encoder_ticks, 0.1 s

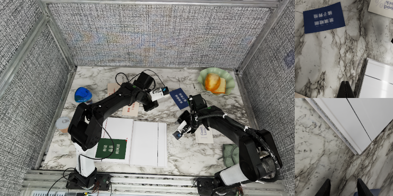R joints 23 88 52 -34 -20 -113, 277 -128 77, 17 44 -88, 61 66 44, 38. L joints -33 111 88 -37 20 35, 368 -5 130, 20 -54 -82, -95 -30 -4, 0. Camera -132 24 933, 56 2 -83, 4 -100 0
2308,3048,2645,1656,1816,759,38,1675,3312,3048,1624,2271,2444,0

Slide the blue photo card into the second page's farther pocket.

2280,3095,2744,1651,1844,765,40,1685,3394,3120,1702,2280,2389,0
